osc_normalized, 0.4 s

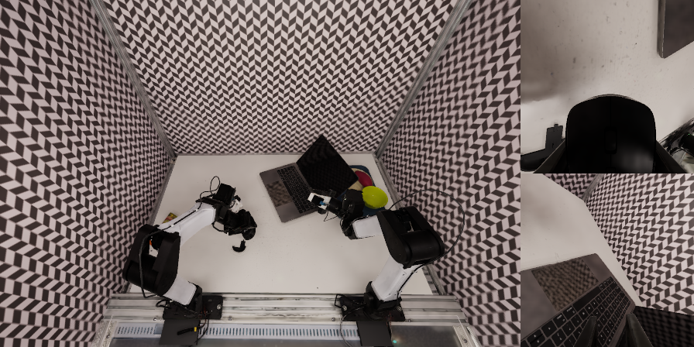R 394 -132 131, 66 74 -16, 62 -42 66, 22. L 264 122 77, 6 -56 -83, 10 -82 56, 58. Camera -105 48 874, 63 3 -78, 1 -100 -3

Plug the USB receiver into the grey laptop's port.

[-0.070, 0.189, 0.012, -0.122, -0.260, 0.346, 0.54, 0.079, -0.108, 0.081, -0.404, -0.012, 0.171, 0.62]
